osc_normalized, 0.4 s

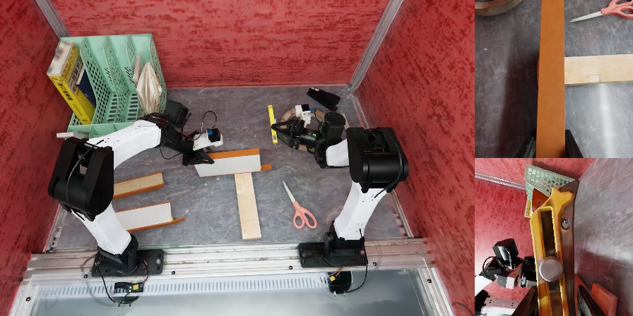R 383 -162 150, 40 91 -11, 18 -19 -97, 34. L 302 60 113, 1 -68 -73, -100 -2 0, 22. Camera -164 -1 848, 53 -3 -85, -4 -100 1

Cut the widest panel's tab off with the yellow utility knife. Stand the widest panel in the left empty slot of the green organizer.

[0.002, 0.123, -0.180, -0.006, -0.013, -0.013, 1.00, 0.000, 0.000, 0.000, 0.000, 0.000, 0.000, 1.00]
